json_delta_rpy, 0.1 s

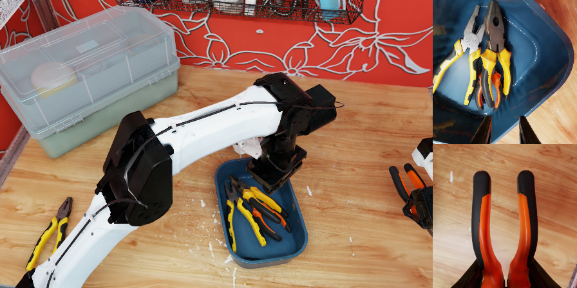R 259 -346 136, 38 13 -92, 32 -95 0, 46. L 295 -74 105, 1 -7 -100, 78 -63 6, 31. Camera -109 1 724, 62 7 -78, 13 -99 1

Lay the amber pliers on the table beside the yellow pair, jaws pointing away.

{"right": {"grip": 0.02}, "left": {"position": {"x": 0.1, "y": -0.4, "z": 0.6}, "rotation": {"roll": -0.1, "pitch": 0.0, "yaw": -0.1}}}
